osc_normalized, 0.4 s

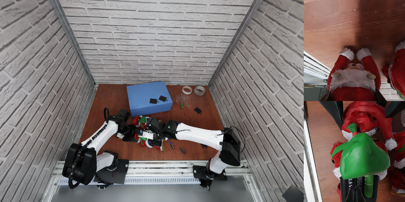R 144 73 123, 9 36 -93, 100 -6 7, 4. L 159 172 93, -2 -56 -83, 100 -5 1, 48. Camera -135 83 886, 61 1 -79, 7 -100 4

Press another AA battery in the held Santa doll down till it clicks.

[0.065, 0.012, -0.062, -0.005, -0.010, -0.015, 0.91, -0.006, -0.002, 0.005, 0.000, 0.000, 0.000, 0.08]
